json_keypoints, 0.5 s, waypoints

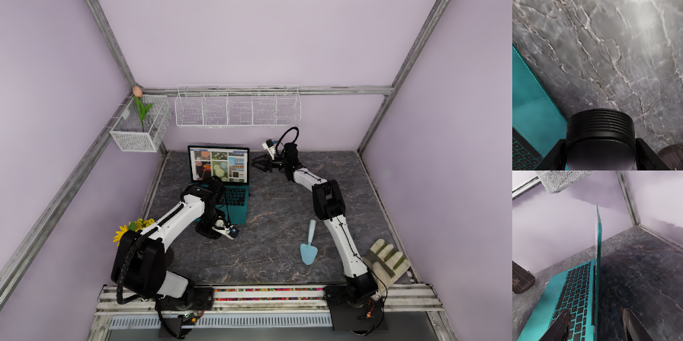R 559 51 125, 6 100 -6, 89 -8 -44, 49. L 226 216 100, 0 0 -100, -90 45 0, 58. Camera -122 51 900, 63 -1 -78, -1 -100 0
{"right": {"points": [551.4, -68.6, 132.5, 528.0, 53.8, 140.4, 589.8, 48.0, 110.1]}, "left": {"points": [225.3, 216.1, 219.7, 190.4, 233.6, 99.6, 260.6, 198.7, 99.8]}}

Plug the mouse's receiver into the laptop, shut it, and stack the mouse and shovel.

{"right": {"points": [551.0, -69.4, 132.7, 525.6, 52.5, 142.4, 587.0, 48.0, 109.4]}, "left": {"points": [222.0, 218.9, 217.4, 203.0, 229.2, 97.9, 237.1, 211.7, 97.1]}}
